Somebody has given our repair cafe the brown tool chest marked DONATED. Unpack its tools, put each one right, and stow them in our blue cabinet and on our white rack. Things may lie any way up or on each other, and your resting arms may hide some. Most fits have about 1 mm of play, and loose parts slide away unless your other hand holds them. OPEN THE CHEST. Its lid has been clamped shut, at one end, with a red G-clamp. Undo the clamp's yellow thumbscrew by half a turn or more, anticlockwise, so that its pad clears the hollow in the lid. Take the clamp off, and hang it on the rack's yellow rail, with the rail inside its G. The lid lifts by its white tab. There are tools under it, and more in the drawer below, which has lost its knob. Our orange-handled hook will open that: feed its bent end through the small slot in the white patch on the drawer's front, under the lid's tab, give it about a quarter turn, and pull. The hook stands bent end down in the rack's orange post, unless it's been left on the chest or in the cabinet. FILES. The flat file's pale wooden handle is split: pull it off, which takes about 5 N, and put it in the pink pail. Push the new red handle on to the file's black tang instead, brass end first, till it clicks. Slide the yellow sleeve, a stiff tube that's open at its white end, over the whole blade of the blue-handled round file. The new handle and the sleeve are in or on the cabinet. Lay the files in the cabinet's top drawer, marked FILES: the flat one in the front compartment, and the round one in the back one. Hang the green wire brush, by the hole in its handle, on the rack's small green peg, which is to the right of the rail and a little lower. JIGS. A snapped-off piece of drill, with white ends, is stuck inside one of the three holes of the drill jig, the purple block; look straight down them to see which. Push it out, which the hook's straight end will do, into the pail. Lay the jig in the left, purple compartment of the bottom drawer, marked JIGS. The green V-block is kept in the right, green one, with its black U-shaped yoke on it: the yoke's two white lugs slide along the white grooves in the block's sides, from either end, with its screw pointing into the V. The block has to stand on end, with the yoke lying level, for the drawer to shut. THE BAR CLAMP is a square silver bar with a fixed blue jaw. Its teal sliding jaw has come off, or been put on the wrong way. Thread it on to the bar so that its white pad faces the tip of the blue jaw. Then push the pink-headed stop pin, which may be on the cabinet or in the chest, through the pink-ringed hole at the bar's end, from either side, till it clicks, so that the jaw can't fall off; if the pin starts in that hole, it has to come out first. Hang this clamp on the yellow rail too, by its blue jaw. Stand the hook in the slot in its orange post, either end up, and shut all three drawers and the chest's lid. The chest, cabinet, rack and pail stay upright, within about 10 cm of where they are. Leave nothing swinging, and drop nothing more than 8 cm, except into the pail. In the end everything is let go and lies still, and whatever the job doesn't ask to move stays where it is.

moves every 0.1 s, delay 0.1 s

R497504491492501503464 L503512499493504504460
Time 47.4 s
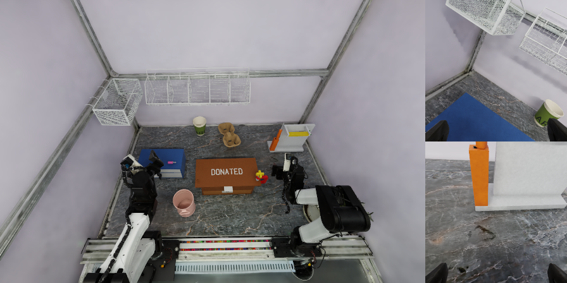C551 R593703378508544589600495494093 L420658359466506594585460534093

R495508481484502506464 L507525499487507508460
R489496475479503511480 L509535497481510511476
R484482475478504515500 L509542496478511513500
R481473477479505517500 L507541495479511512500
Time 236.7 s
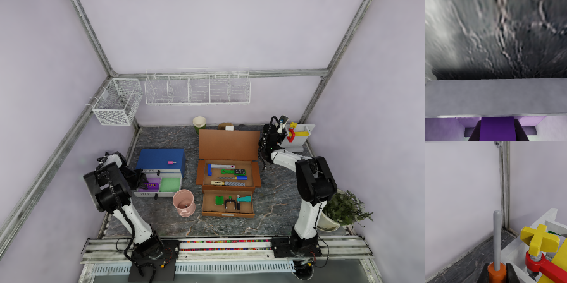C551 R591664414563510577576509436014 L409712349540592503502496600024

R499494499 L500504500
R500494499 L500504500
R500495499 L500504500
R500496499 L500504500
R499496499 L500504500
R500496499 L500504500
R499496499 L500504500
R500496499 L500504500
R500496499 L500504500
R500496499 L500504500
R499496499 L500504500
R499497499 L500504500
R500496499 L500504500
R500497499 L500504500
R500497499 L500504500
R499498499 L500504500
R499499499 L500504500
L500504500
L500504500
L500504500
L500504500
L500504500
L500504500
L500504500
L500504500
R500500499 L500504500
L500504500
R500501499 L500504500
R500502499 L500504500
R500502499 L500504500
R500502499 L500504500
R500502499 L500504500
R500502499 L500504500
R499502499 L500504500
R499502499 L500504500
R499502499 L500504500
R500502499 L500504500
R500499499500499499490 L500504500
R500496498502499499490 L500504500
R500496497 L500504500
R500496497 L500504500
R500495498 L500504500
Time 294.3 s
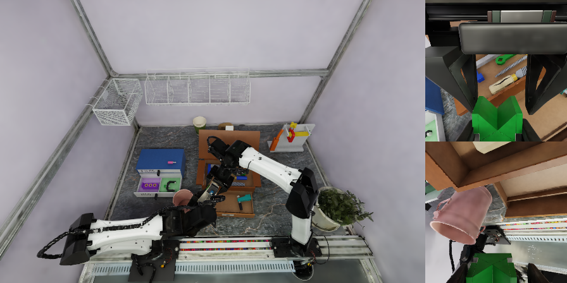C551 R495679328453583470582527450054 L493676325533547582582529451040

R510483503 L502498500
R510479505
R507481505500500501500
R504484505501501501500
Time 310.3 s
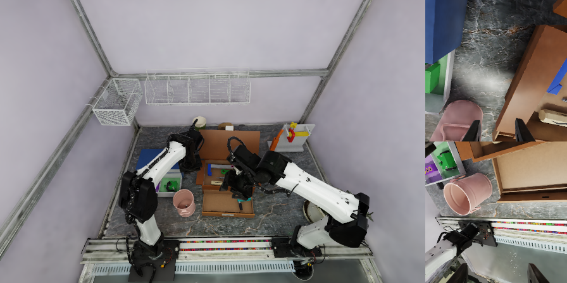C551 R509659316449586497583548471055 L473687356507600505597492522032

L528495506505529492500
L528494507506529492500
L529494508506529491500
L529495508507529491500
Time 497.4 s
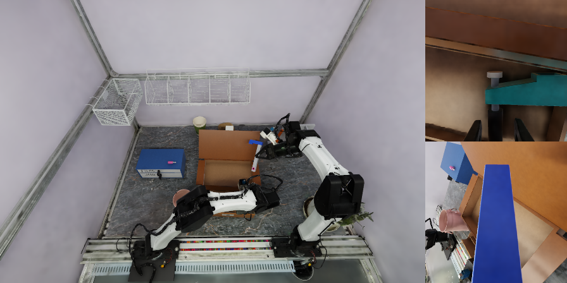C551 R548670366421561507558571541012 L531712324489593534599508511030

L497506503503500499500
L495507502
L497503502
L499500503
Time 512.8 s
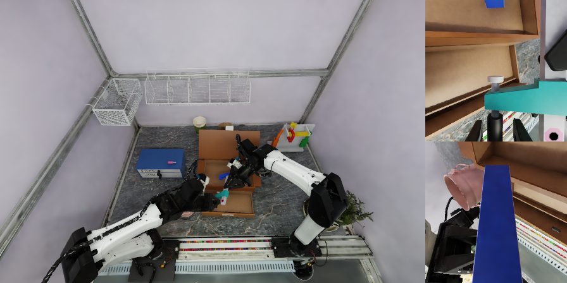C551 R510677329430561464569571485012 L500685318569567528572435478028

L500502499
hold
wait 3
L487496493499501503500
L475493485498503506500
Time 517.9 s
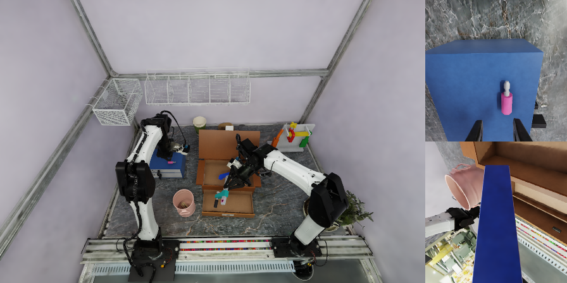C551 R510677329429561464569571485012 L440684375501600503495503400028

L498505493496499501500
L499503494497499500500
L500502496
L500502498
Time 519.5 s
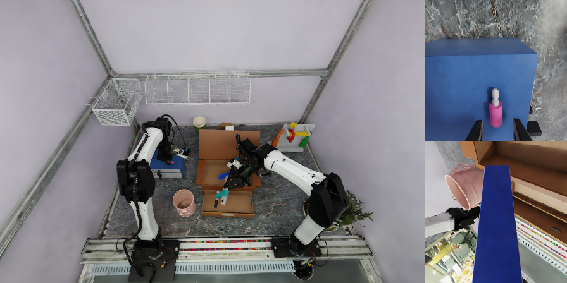C551 R510677329429561464569571485012 L440689373500600497496497400028

L499507504
L499505504503500501500
L499504503
L499501504
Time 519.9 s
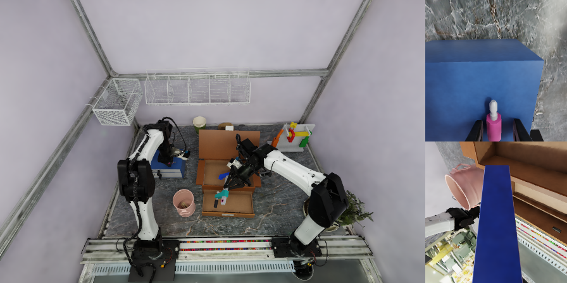C551 R510677329429561464569571485012 L440692372500600497496497400028

L499500504
L499500504
L499500504
L499500504
L499500504
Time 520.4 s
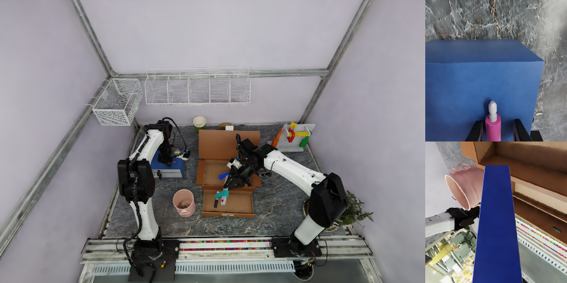C551 R510677329429561464569571485012 L440692372500600497496497400028

L499500504
L499500504
L499500504502500501472
L499500504502500501472
L499500501501500501490
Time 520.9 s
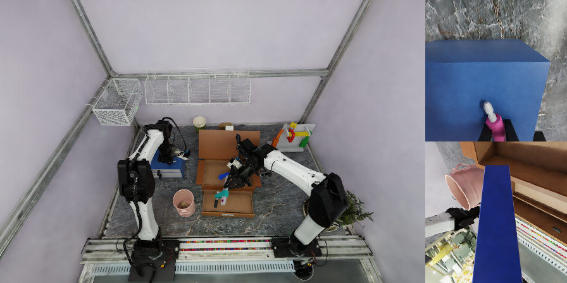C551 R510677329429561464569571485012 L439692373500600499497499400011

L500500499500500501491
L500500499500500501491
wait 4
R499502501494502498490 L499486492497501501491
R499503503489504495490 L498473486495500502491
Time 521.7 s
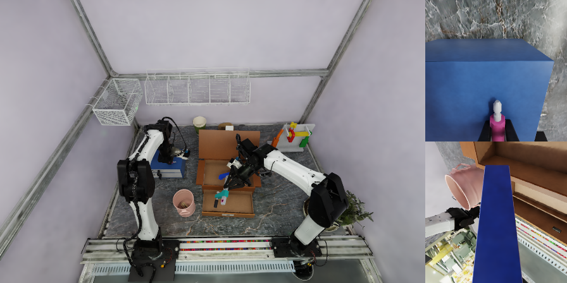C551 R510677329429561464569571485012 L439692373500600499497499400011

R499504503488504494490 L498469484495500502491
R497506504486505493490 L502461485500501503491
R497507505485506493490 L507457482504503505491
R497506507485507493490 L510452481507504505491
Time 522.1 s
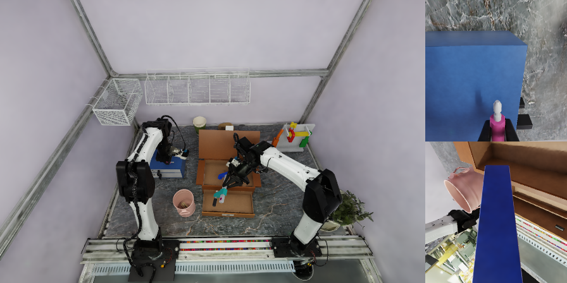C551 R509677331431561461571567478012 L438687370496600494497494400011

R497507507485507493490 L515449479512505506491
R497506507485506493490 L516451476513506507491
R497506507485506493490 L518457473514506508491
R498505504488505494490 L512470480510504506491
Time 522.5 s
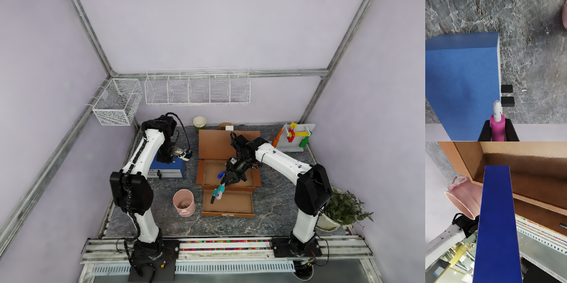C551 R506678335432560458573560467012 L443674363489599505490504401011

R500506503489504494490 L512475480509505506491
R499506503489504494490 L515477479510507508491
R498506506489504495490 L518477476511508509491
R499507503491504496490 L525475474514511509491
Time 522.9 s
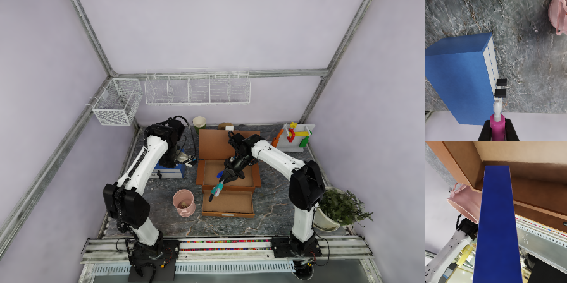C551 R505679337433560456574555461012 L449668355482597514481511402011

R501505500493503497490 L524476475515511509491
R502503498495502498490 L518481481512509508491
R502503498496501498490 L521485485513510507491
R502503498496501498490 L526488485513511506491
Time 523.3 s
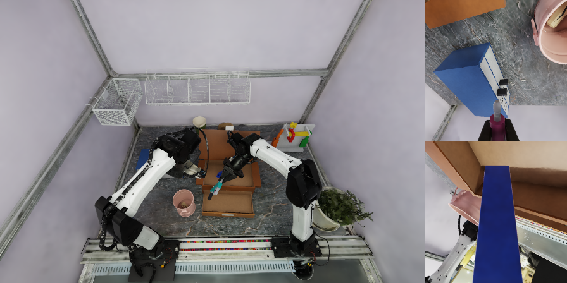C551 R504679338433559455574552458012 L459663346477593527465518408011

R502503498496501498490 L523490488512510505491
R502504498497501498490 L528490489515511501491
R501503499 L530491490517511499491
R501502499 L526491492516510498491
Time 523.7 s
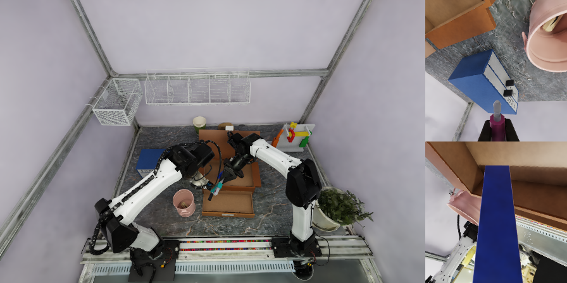C551 R505680338433559455574551456012 L467664339475589538450522416011

R500502499 L531493493516510496491
R500502500 L533496494517510495491
L530497495516509495491
L531498497514507494491
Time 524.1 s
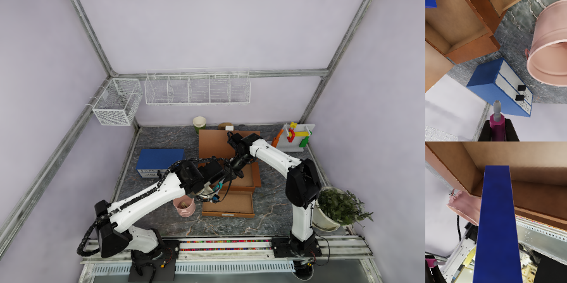C551 R505680338433559454575550456012 L476666333480584551437529428011

L527497502512504493491
L526497503511503493491
L520496504509501494491
L518497504507500495491
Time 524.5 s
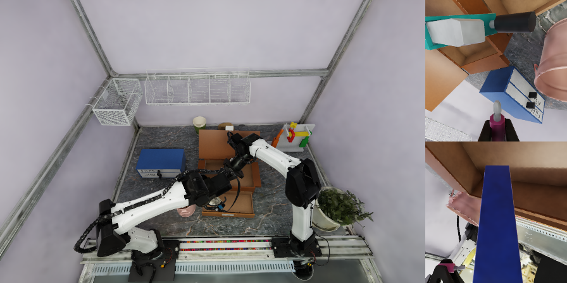C551 R505680338434559454575550456012 L482668331485580558433535434011

L516498505505499496491
L516500503503500497491
L515500503503500497491
L512497503503500497491
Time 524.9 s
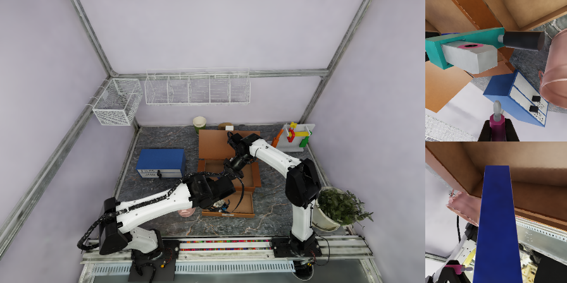C551 R505680338434559454575550456012 L485670331486578560433537436011

L512496503503500497491
L513497503503500497491
L515498502503500497491
L514496503503500497491
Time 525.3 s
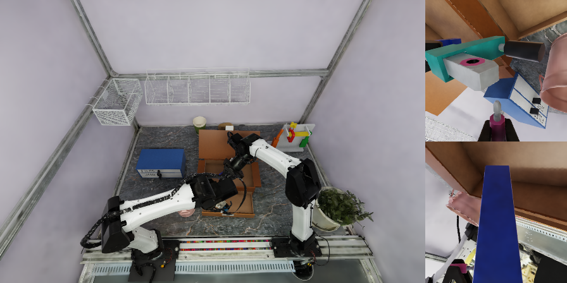C551 R505680338434559454575550456012 L487672330486578560432537436011

L511494503503500497491
L509492504503500496491
L508491504503500496491
L508491504503500496491
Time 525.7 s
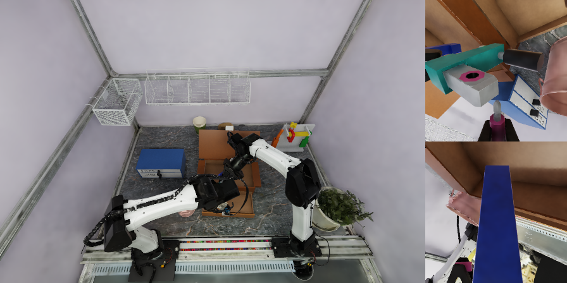C551 R505680338434559454575550456012 L488673330485579560432536436011

L508491504503500496491
L508491504503500496491
L507492503503500497491
L504495502
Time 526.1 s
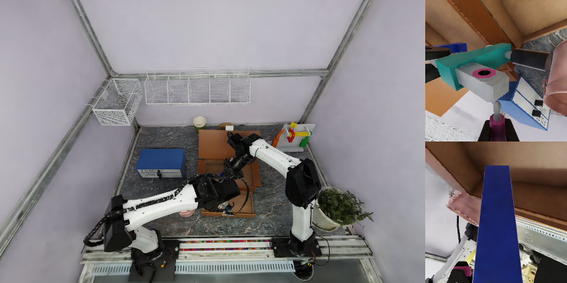C551 R505680338434559454575550456012 L490671331487578561433539437011

L502498501
hold
hold
hold
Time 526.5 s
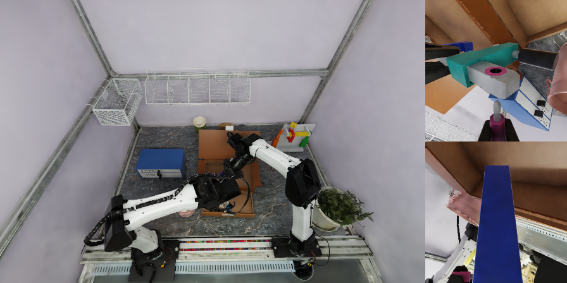C551 R505680338434559454575550456012 L491670331488577563433540437011

hold
L501501499
L502502499
L503503498
L504503498
L504503498
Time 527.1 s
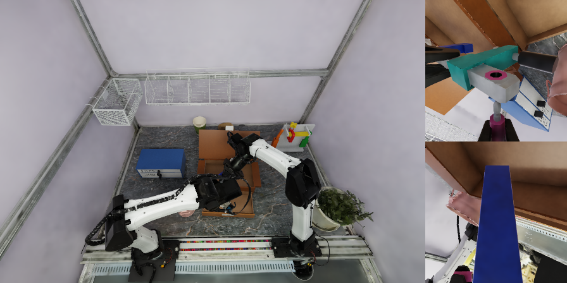C551 R505680338434559454575550456012 L491671331487577563433540437011

L504503498
L502502499
hold
hold
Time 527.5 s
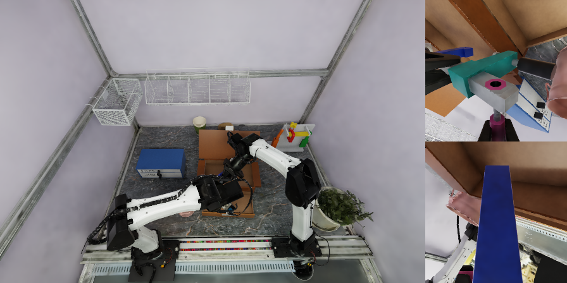C551 R505680338434559454575550456012 L492672330488577563433540437011

hold
L501501500
L501501499
L502502499
L502502498
L502502499
L502502499
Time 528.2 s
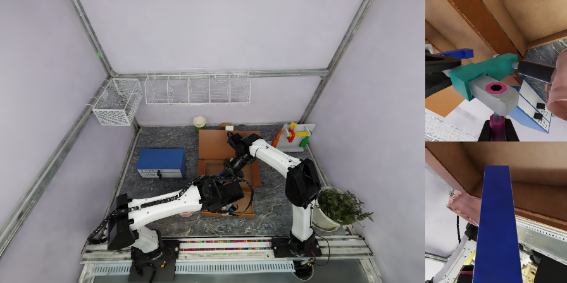C551 R505680338434559454575550456012 L493672330488577563433540437011

L502502499
L503502498
L502501498
L501501499
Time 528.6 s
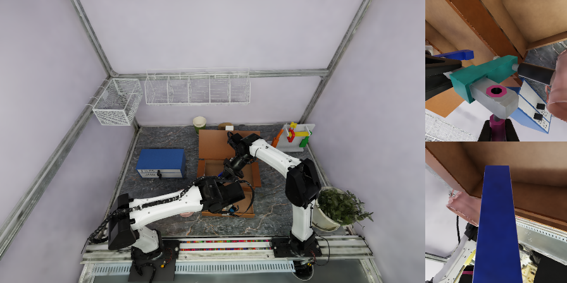C551 R505680338434559454575550456012 L493672330488577563433540437011

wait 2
L502502499
L503502499500499500491
L505504497
L506505496
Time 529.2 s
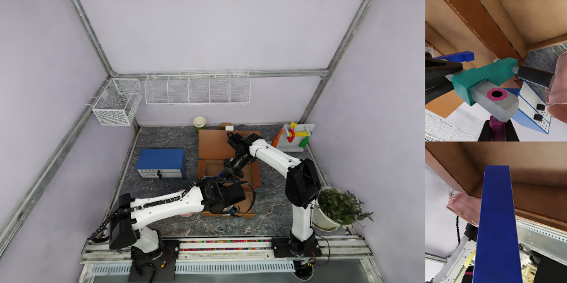C551 R505680338434559455575550456012 L494673330487577563433540437011

R499499500499500501490 L505504497
R498497500499500502490 L506504496498501498491
R496495501499500503490 L506505495497501498491
R495495501499500504490 L507505495497501497491
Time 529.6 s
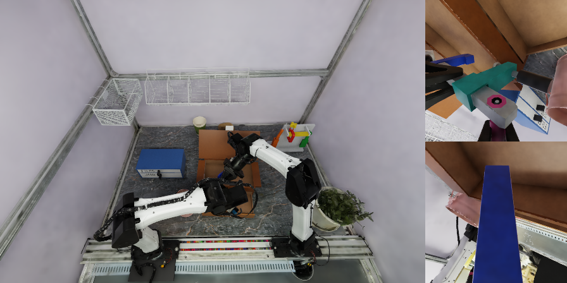C551 R505681338434560455575549456012 L495674329487576564434541437011

R494493501500501505490 L509506494497502497491
R494492502500501506490 L509507494496502497491
R494492502500501505490 L509506494496502497491
R495492501499501505490 L508506495496502497491
R495493501499501504490 L508506495496502497491
R496494501500501504490 L506505495497501498491
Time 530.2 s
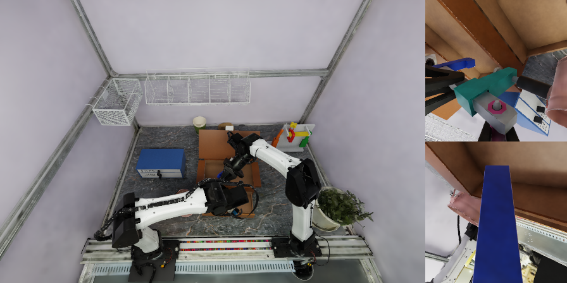C551 R505680338433559455574551456012 L496674329488576563433541438011

R495494501500501504490 L506505495497501498491
R495494501500501504490 L506505496497501498491
R496494500499500503490 L506504496497501498491
R496494500499501503490 L506504496497501498491
R496494500499501503490 L505504497498501498491
R496494500499501503490 L505504497498501498491
R499496500499500502490 L503503498499501499491
R501499499499500500490 L501501499499500500491
R502501498499500499490 L499500500500500501491
R503502496499500498490 L497500501501500502491
R503502497 L497499501
R503502497 L496498501
R503501498 L496498502
R502501498 L496498502
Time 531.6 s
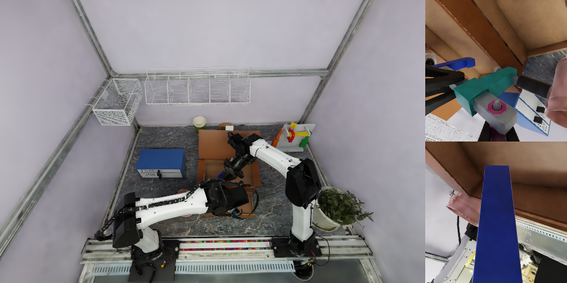C551 R505681338433559454574550455012 L496674328487577563433541438011

R502501498 L496498502
R502501498 L496498502
R503501498 L496498502
R503501498 L496498502
R502500499 L496498501
R502500499 L496498502
R502500500 L496498502
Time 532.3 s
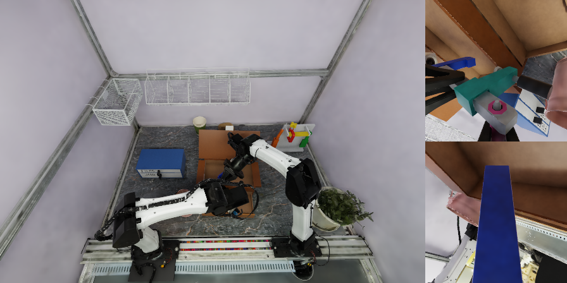C551 R505681338433558454574549455012 L496674328488577563433540438011

L496498502
L496498501
L496498501
L496499501
L497499501
R502501499 L497499501
R502501499 L497499500
R502501499 L498499500
R501502499 L498499500
R501502499 L498499501
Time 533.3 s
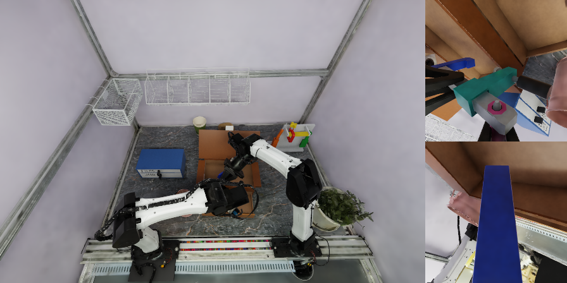C551 R505680338433559455574550455012 L496674328488576563433541438011

R501502499
R501502500
R501502500
R501502500
R501502499
hold
R501502500 L500500500500500500519
L500500500500500500519
L500500500500500500515
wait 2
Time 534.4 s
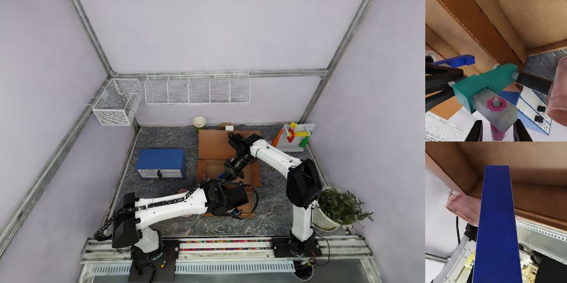C551 R506681338434559455575549455012 L496674329488576564433541438028

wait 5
L495490491499498501500
R499501501501499500490 L490480484499496502500
R506496504504499501490 L495478483500492495500
R513491507508500503490 L503480485502489488500
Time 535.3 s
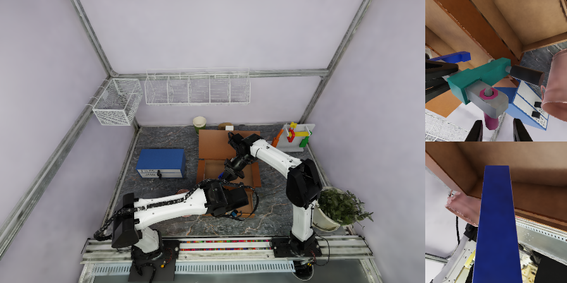C551 R506681338434560455575549456012 L495672326486576563433539437028

R523486510512501504490 L505493489502485483500
R531480512516502504490 L506502491502482479500
R534477512519503505490 L507508492502479477472
R534478512521503504490 L506513491502478476472
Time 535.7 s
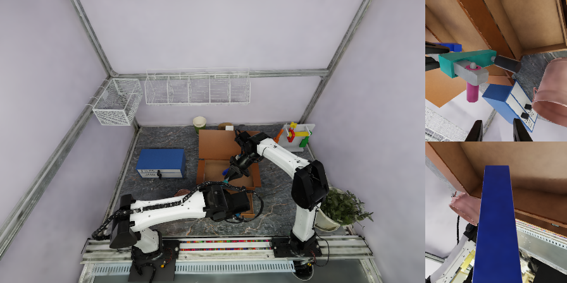C551 R512678341431561462572556459012 L496669323488577563447549431020

R533483511520503503490 L507515491501477476490
R532486512520503502490 L508516490501476475500
R532489513520503502490 L509515491501476474500
R532490514521503501490 L509515490500477474500
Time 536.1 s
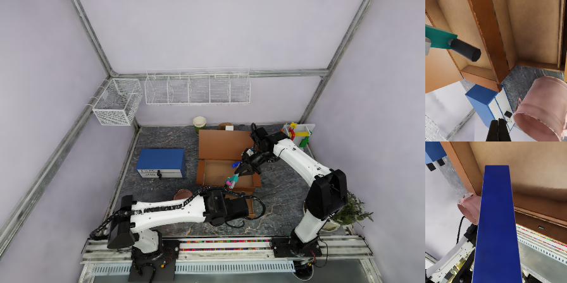C551 R524672344427564476568565466012 L495674320489577563471558424000

R532491514521503500490 L508515490500477475500
R531491515522503500490 L508514490499477475500
R531492515521503499490 L509514490499477475500
R531492515522503498490 L509514490499477475500
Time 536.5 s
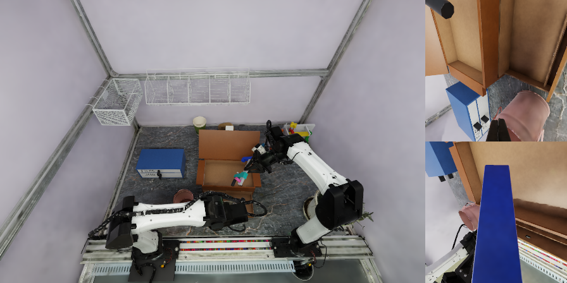C551 R534670348426567492566570475012 L496678318492578562498563422000

R531493516522503497490 L509514490499477475500
R531493516522503496490 L508515490499476475500
R531494517522503496490 L508515490499476476500
R531494517522504495490 L508514490499476476500
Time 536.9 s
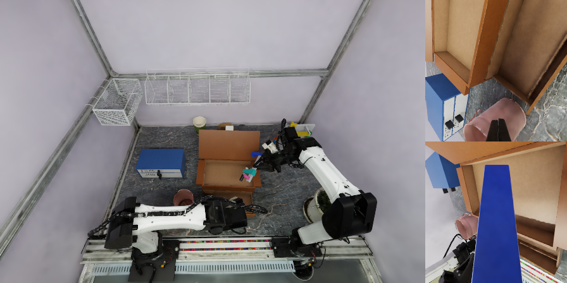C551 R544668351427568507567573484012 L497682316494578562527561425000

R531494517522504494490 L508514490498477476500
R531493518522504493490 L508515490498477477500
R532493519522504492490 L508515490498476477500
R533494520522504491490 L508515490498476477500
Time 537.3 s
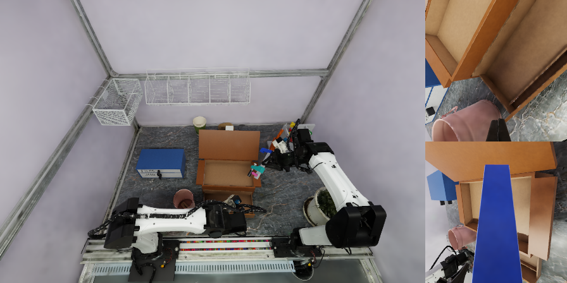C551 R554667355431569523570571493012 L498686313497579561553553434000

R533495519521504491490 L508516490498476477500
R534495520522504490490 L507517490498476478500
R534494520522504489490 L507517490497476478500
R534493521522504488490 L507518490497476478500
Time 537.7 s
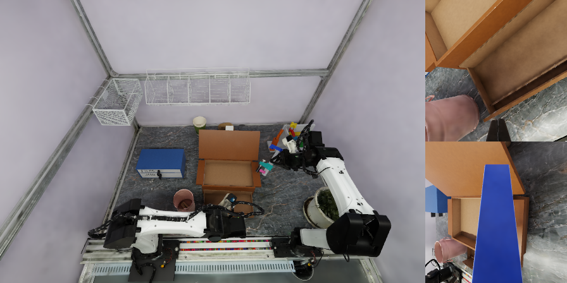C551 R565668358438569537575567500012 L498690311500580561575540447000

R534492521522504487490 L507518490497476479500
R535493522521504487490 L507518490497477479500
R536493521521504486490 L508519490497476480500
R537493522521504485490 L507520489496476480500
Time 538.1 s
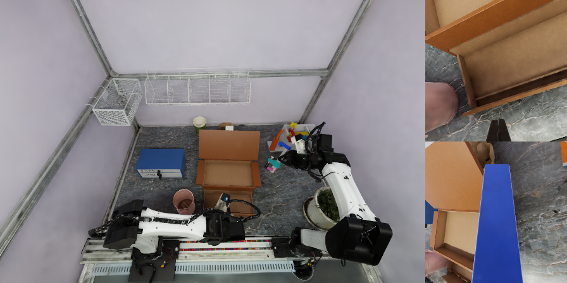C551 R575668362447569550581559505012 L499694309503580560591523465000

R537492522521504484490 L507521489496477481500
R538491522521504483490 L507522489496478481500
R539490522521505483490 L507523492497482485500
R539490522521505482490 L507525494497486488500
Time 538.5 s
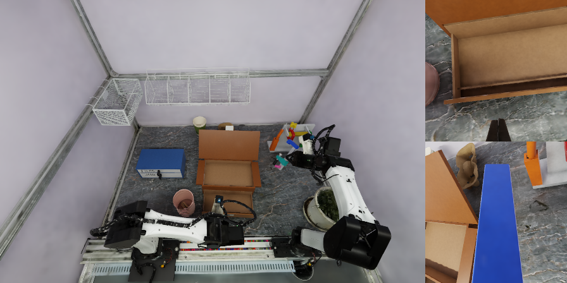C551 R584670366456567559587549508012 L500698306505581559598507482000

R540490523520505481490 L506523498498493494500
R540489523520505481490 L504521500498498498500
R542489523520505481490 L504519503
R542492522518505481490 L503518505499500501500
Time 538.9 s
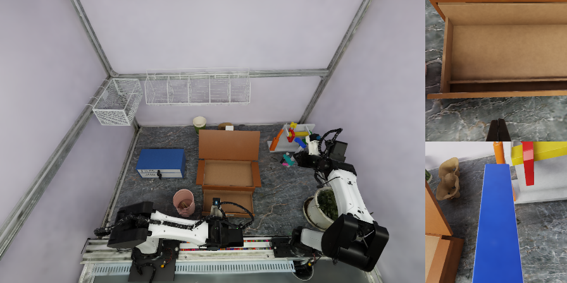C551 R596671370469564570594534510012 L501704306507581559600498490000

R542494522517505481490 L501516509
R542496522516505481490 L501514511499501503500
R540500521514505482490 L501511514499501503500
R539501520513505483490 L502510515499502503500
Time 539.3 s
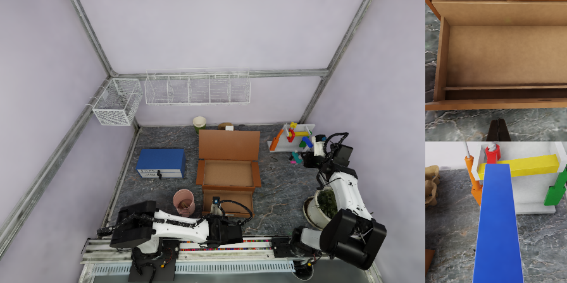C551 R607674373481560578598519509012 L501706309507581559600498491000

R534500519512505485490 L503509520499503503500
R532499518511505487490 L503509525499504503500
R524496520509504490490 L503507534500502503500
R518494522507504492490 L503505539502501502500
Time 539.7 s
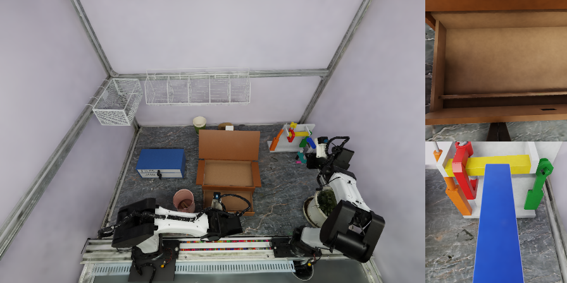C551 R615678376489558581599510506012 L501707314507582556599499490000

R512492522507503494490 L502505541502501503500
R511488522507503495490 L503503542502501502500
R508483520508502495490 L504502532503501502500
R507480521508502495490 L506500530503501501500
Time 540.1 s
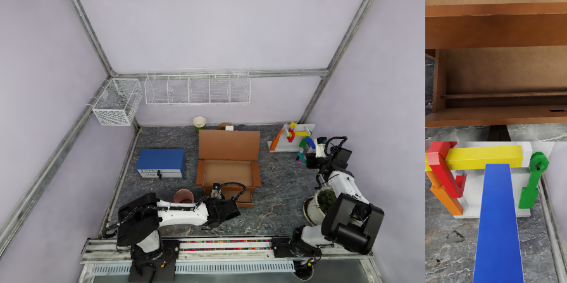C551 R618682378491560580600508505012 L500709324505583555599500490000

R507478521509502495490 L507499529503500500500
R508478521509502496490 L507498531503499499500
R508479518508502496490 L507498530504499499500
R508480515508502496490 L507498526504499499500
